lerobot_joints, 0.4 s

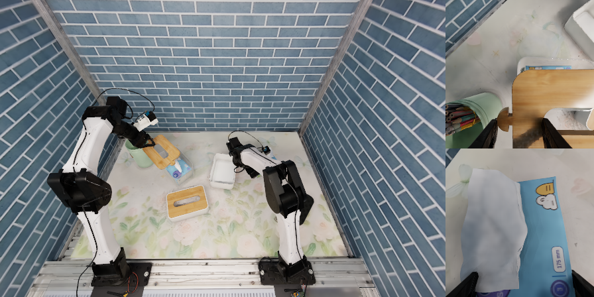R joints 22 122 91 -46 42 85, 452 -241 63, 39 -56 -73, -90 -42 -15, 90. L joints 3 122 131 -79 24 45, 471 261 222, 33 -38 -87, -73 -69 2, 49. Camera -56 -59 797, 64 -1 -77, -1 -100 1
{"right_j1.pos": 22.1, "right_j2.pos": 122.4, "right_j3.pos": 91.0, "right_j4.pos": -46.1, "right_j5.pos": 41.8, "right_j6.pos": 85.4, "right_grip.pos": 98, "left_j1.pos": 3.2, "left_j2.pos": 121.8, "left_j3.pos": 130.7, "left_j4.pos": -78.9, "left_j5.pos": 23.9, "left_j6.pos": 44.6, "left_grip.pos": 53}

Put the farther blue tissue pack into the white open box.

{"right_j1.pos": 21.8, "right_j2.pos": 129.8, "right_j3.pos": 99.8, "right_j4.pos": -55.4, "right_j5.pos": 41.9, "right_j6.pos": 84.9, "right_grip.pos": 100, "left_j1.pos": -0.8, "left_j2.pos": 130.3, "left_j3.pos": 143.1, "left_j4.pos": -82.6, "left_j5.pos": 21.8, "left_j6.pos": 40.3, "left_grip.pos": 6}
